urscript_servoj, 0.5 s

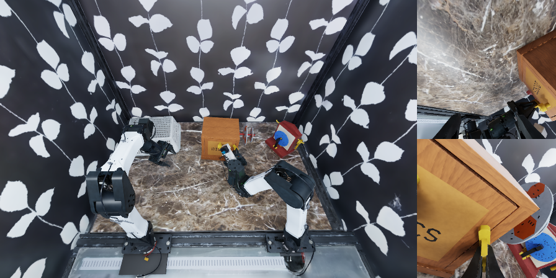R joints 44 111 42 60 53 -31, 400 -102 134, 98 -17 -11, -7 -79 61, 6. L joints 1 95 84 -71 30 -62, 321 224 176, 11 -51 -85, 86 -38 34, 60. Camera -122 56 856, 64 -1 -77, -1 -100 1
servoj([0.7672, 1.9350, 0.7354, 1.0454, 0.9262, -0.5343]) # right
rq_move(238) # right
servoj([0.0131, 1.6584, 1.4731, -1.2364, 0.5236, -1.0862]) # left
rq_move(95) # left

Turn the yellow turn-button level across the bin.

servoj([0.7884, 2.0965, 0.7626, 1.3982, 1.0377, -1.5531]) # right
rq_move(250) # right
rq_move(94) # left
